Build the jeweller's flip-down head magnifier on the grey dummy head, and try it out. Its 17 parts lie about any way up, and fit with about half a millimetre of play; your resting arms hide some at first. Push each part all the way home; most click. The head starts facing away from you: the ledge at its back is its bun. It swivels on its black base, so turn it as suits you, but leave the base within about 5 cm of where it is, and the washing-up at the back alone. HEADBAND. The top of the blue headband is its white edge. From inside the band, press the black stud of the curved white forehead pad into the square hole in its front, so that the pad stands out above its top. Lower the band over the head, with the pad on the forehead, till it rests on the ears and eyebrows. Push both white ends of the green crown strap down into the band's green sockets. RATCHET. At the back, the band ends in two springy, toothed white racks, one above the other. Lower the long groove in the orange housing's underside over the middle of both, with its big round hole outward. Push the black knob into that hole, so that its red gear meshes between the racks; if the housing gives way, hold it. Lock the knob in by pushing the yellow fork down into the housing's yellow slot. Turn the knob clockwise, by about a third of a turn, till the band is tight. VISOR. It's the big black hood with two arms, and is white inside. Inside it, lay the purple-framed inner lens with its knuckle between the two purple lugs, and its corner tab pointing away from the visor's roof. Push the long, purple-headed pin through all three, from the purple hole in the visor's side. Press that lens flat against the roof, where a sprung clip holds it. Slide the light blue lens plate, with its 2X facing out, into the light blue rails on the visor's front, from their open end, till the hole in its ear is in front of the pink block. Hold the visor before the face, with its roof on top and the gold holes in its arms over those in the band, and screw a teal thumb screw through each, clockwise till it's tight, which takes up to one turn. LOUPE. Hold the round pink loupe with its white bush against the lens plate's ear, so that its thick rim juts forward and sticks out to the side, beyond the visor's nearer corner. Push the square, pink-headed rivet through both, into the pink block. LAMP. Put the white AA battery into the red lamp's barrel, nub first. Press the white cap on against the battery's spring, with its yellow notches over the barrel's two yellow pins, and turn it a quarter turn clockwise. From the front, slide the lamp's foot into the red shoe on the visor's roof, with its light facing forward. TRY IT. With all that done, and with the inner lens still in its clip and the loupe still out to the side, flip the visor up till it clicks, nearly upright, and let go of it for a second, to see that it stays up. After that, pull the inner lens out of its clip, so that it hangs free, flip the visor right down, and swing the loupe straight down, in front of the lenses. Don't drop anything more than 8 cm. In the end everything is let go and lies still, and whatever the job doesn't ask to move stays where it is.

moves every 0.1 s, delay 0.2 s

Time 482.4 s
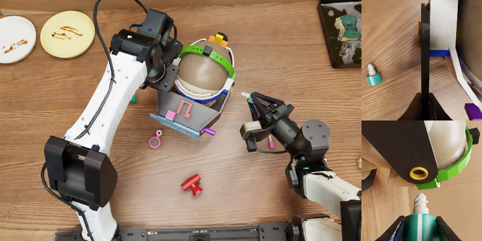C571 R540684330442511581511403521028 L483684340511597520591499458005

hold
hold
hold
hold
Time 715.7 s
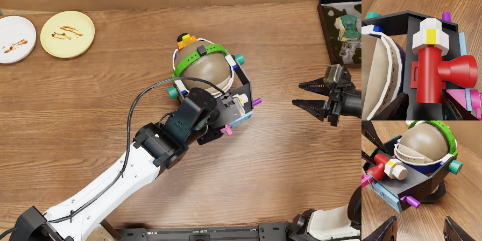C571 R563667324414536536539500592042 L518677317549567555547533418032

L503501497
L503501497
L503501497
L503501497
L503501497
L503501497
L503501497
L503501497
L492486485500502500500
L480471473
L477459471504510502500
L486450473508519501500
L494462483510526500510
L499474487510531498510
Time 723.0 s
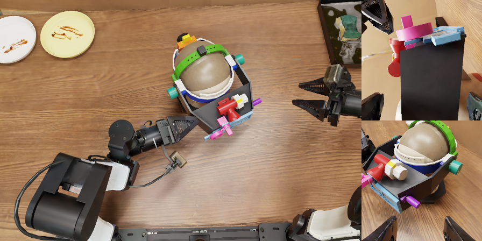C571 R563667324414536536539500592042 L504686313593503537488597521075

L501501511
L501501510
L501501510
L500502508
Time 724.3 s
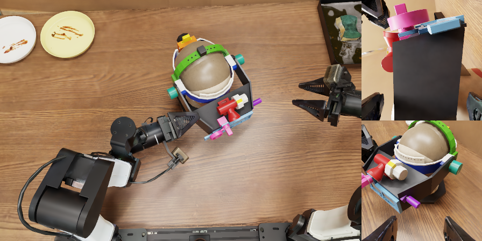C571 R563667324414536536539500592042 L504687316592503540487597521073

L500499499500500500483
L500500499500500500483
L500500500500500500483
L500499499501500500483
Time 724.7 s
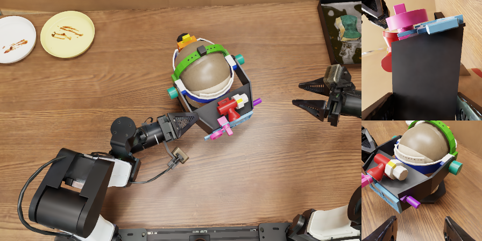C571 R563667324414536536539500592042 L504687316592503540487597521053

L500499500501500500492
L500500499500500500492
L500500500500500500492
hold
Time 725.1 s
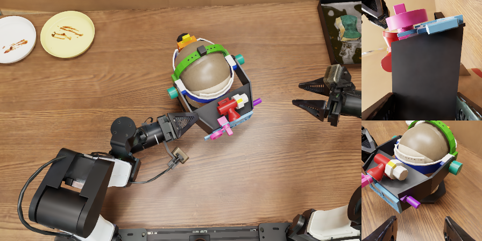C571 R563667324414536536539500592042 L504687316592503540487597521052

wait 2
L500496499496500497490
L500492499491500495490
L500488499486500492490
L500485499484500491490
L499484500482500490490
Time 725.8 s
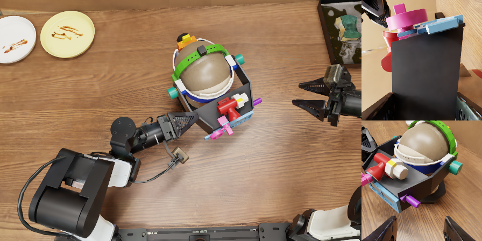C571 R563667324414536536539500592042 L504686316592503540489598518052

L499483500481501490490
L499483501481501490490
L498483502481501490490
L497483504480500490490
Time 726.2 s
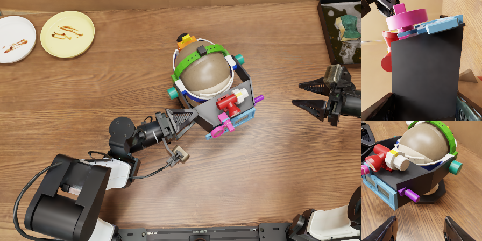C571 R563667324414536536539500592042 L504683316592501540496600505052

L497483504480500490490
L496483504480501490490
L496484504480501489490
L496484505480501489490
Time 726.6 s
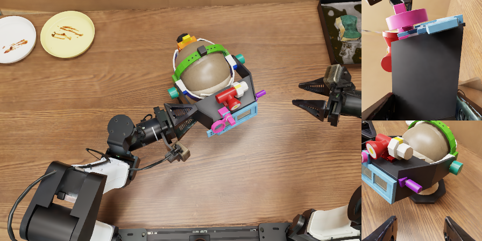C571 R563667324414536536539500592042 L505679317592500540506599487052

L495484506480501489490
L495484506480501490490
L495484507479501490490
L494485508479501490490
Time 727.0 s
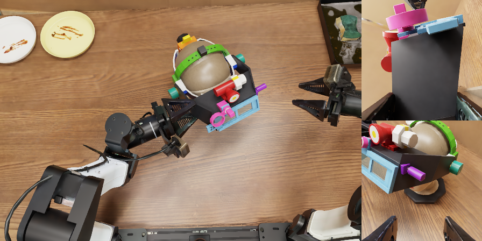C571 R563667324414536536539500592042 L504675318592497540515595472052

L494486508480501489490
L493486509480501490490
L493487509479501490490
L493487510480501490490
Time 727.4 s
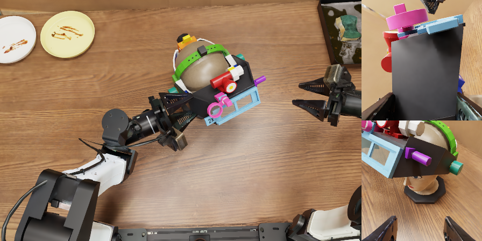C571 R563667324414536536539500592042 L503671320591496540523587456052

L493488510480501490490
L493488511480501490490
L492489511480501490490
L492490511480501490490
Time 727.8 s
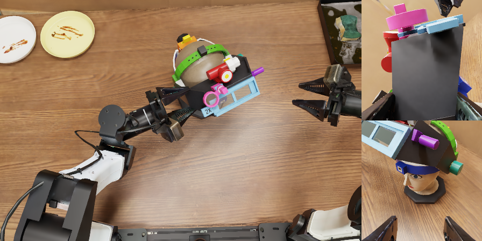C571 R563667324414536536539500592042 L502669322591495541530577444052

L492491512480501490490
L492492512481501491490
L492492512481501491490
L492493512481502491490
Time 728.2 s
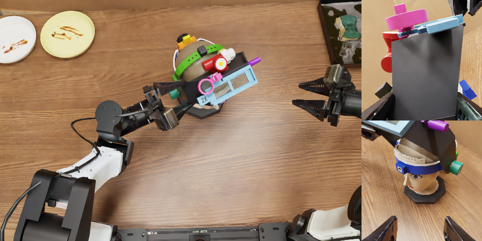C571 R563667324414536536539500592042 L500666325590493542537561430052

L491494512481502491490
L492495512483502491490
L492495511484501492490
L493496509486501493490
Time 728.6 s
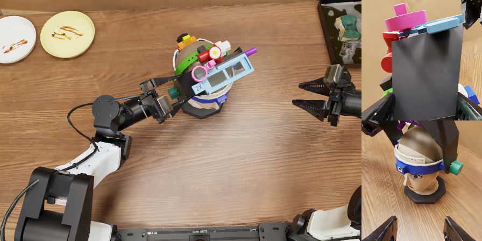C571 R563667324414536536539500592042 L499664328590492543542547422052

L494497509487501494490
L494497509487502494490
L494497509488502494490
L495498506492502496490
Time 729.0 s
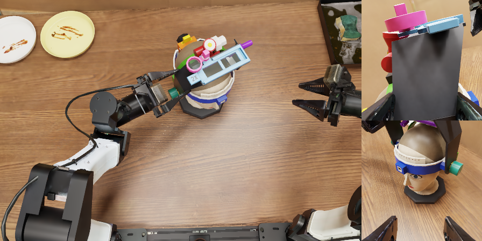C571 R563667324414536536539500592042 L497663331589492545545531416052

L496499504495502498490
L497500502497502499490
L497500502497502499490
L497500502497501499490
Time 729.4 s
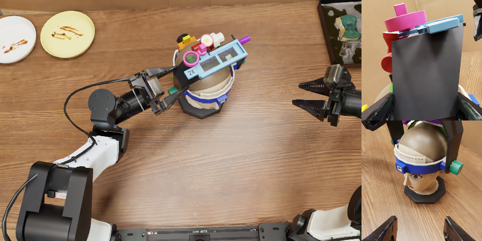C571 R563667324414536536539500592042 L496662332589491545546524414052

L497500501
L498500501
L498501501
hold
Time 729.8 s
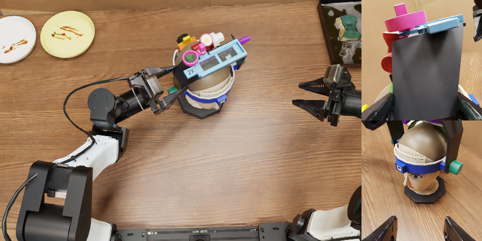C571 R563667324414536536539500592042 L496662332589491545545523414052

L499501501499500500526
L500501500499500500526
L500500501501500500515
hold
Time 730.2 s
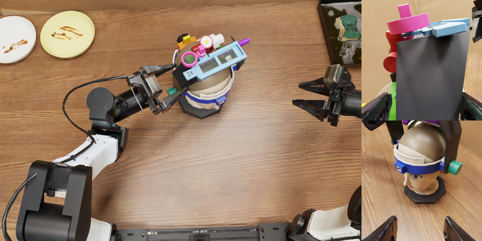C571 R563667324414536536539500592042 L496662332590492544545520413068

hold
L499499501503499501500
hold
hold
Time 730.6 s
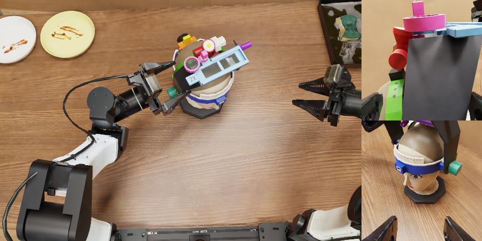C571 R563667324414536536539500592042 L496663332590492543544519412076

hold
hold
hold
hold
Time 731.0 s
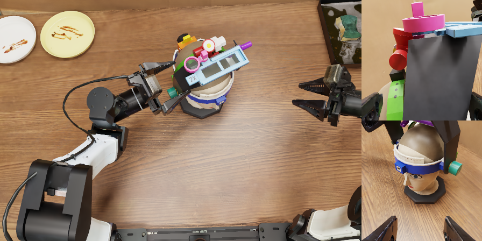C571 R563667324414536536539500592042 L496662332590491544544521413076

R490506491496498493500
R479513483493496487500
R473519477490496481500
R473523477488498478500
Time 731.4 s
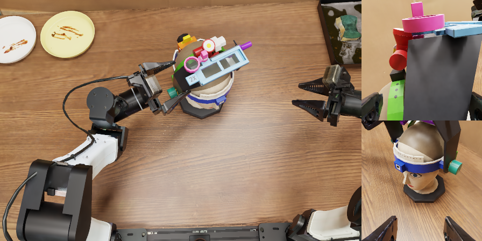C571 R563668324415537536539499592042 L496662332590491544544521413076

R477526483490503476495
R480528487491506475495
R482523495495512478494
R485520502499516480500
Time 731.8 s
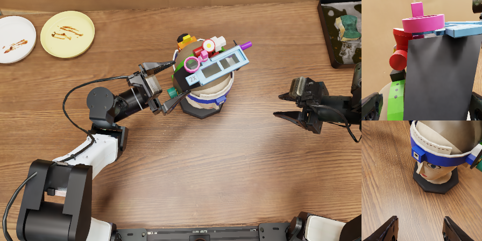C571 R551673318425558530530490595039 L496662332590491544544521413076

R484513509503521485495
R484508514505524490500
R483501518506525497495
R483498519507526503500
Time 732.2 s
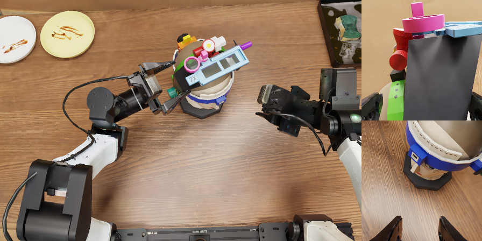C571 R542675320440567543534473590033 L496662332590491544544521413076

R482495518507525508500
R482493516507524511500
R482491515506522515495
R482491514506521517495
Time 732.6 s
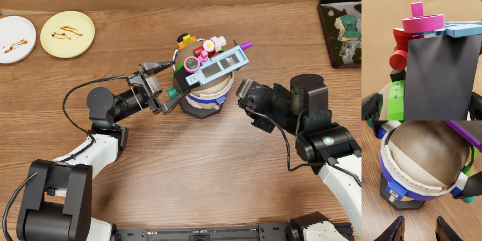C571 R532671326446556563550461577029 L496662332590491544544521413076

R483492511504519519500
R483493509503518521500
R483497508502517522500
R483503508500515522500
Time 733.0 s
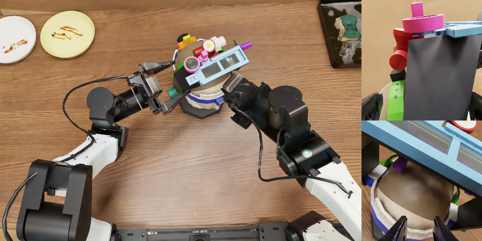C571 R522664329446536576567463565025 L496662332590491544544521413076

R492512507496512515500
R495515506495511514500
R493511506497511515500
R490512504497509514500
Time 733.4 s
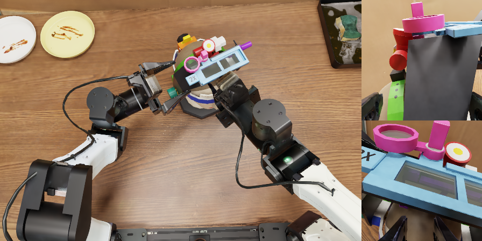C571 R515660331447520583579476556025 L496662332590491544544521413076

R496515504495508509500
R499515504496507507500
R499513504497507508500
R496515503497506508500
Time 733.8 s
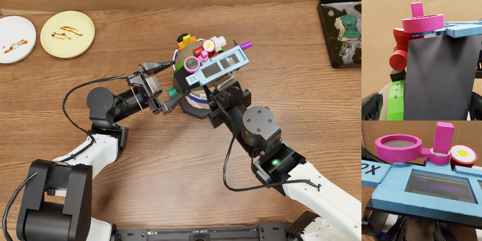C571 R511661331449512585584487552025 L496662332590491544544521413076

R496518502496506507500
R496517502496506507500
R497516502496506507500
R500514503496505505500
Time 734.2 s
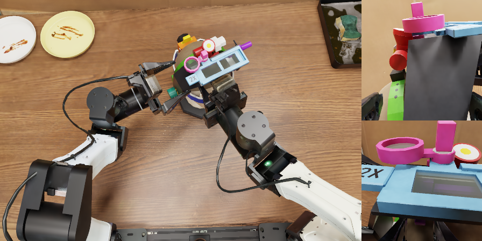C571 R508662331450507586586494550025 L496662332590491544544521413076

R502513503496505502500
R503511502497504501500
R503510502498503500500
R502510502498503500500
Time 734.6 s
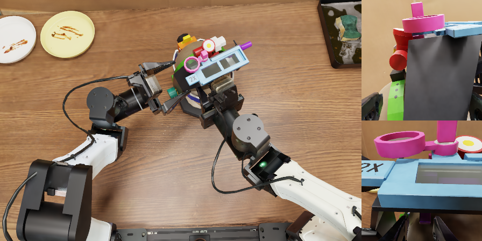C571 R507663331452506587587499548025 L496662332590491544544521413076

R502511502498503500500
R502508501498502500500
R501504501
R501501500
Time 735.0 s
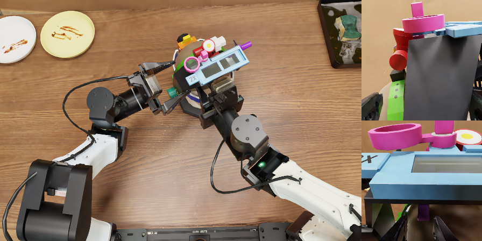C571 R508665332453507588588500547025 L496662332590491544544521413076

hold
hold
hold
hold
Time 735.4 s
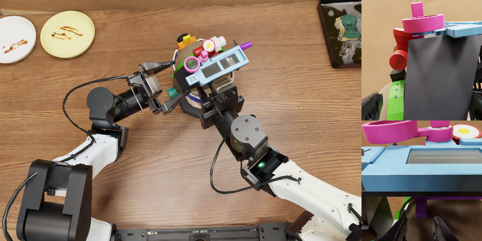C571 R508665332454507588589501546025 L496662332590491544544521413076

L501501496505499503500
L503501493511499506500
L502501493510499506500
L502501493507499504500
L501501494503499502500
L501502494
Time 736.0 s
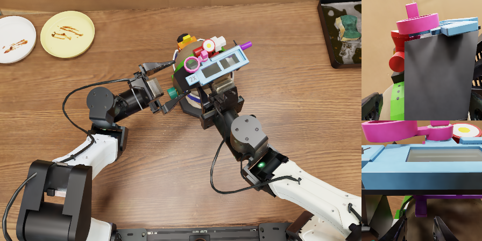C571 R508666332454508588589501546025 L496662332590492544544530415076

R498500503499500499500 L501502494
R496501507497500498500 L501503494
R496500507497500498500 L500504496
R495491509499500500500 L501505498
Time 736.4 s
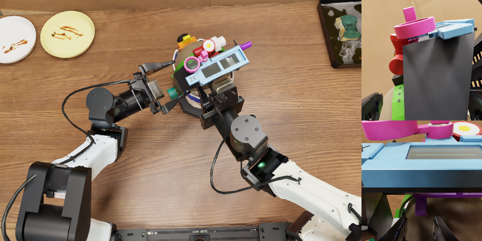C571 R508667332454510588589500546025 L496662332589491544544533416076

R494483511500500501500 L501503499
R494483512 L501501499
R494484512500501502500 L502500499
R494486512499500501500 L502500499
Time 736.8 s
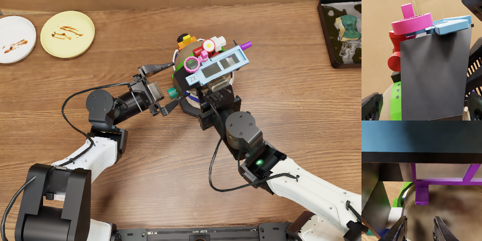C571 R507670333455516588589498546025 L495663331589492545545532417076

R495485512 L502500499
R496486510
R497487508
R498488507
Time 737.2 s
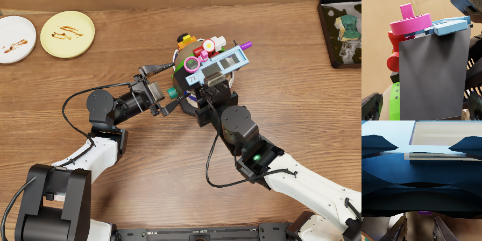C571 R506670334455519587589498546025 L496663331589492545545532416076

R499488507
R499488507
R499488507
R499489506
R499492503
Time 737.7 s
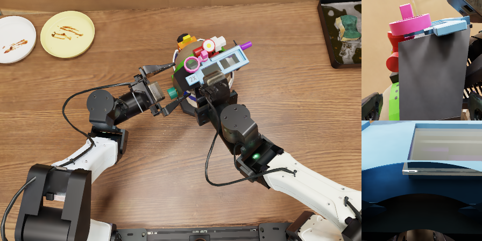C571 R506669335455519587589499546025 L496663331589492545545532416076

R499496502
hold
hold
hold
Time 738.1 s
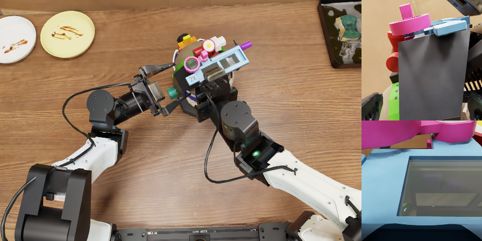C571 R505667336455517588589499546025 L496663331589492545545532416076

hold
L500500499500501500495
L500501499500501500495
L500501499500501500490
L500501499500500500490
L500500499500500500490
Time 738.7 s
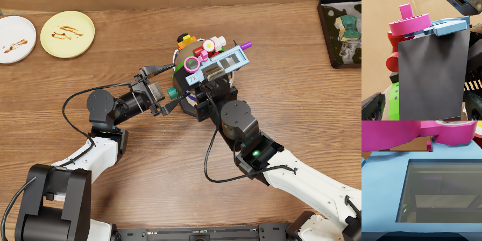C571 R505667336455517588589500546025 L496663331589492545545532416070

L500500499501500500490
L500499500501500500490
L499499501501500500490
L499499501501500500490
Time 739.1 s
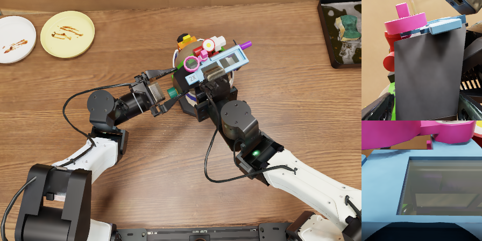C571 R505667336455517588589500546025 L496663331589492544544532416054

L499499501500500500495
R500500500500501500495 L499499501500500500495
R500500500500501500495 L499499501501500500495
R500500499500500500495 L499499501501500500505
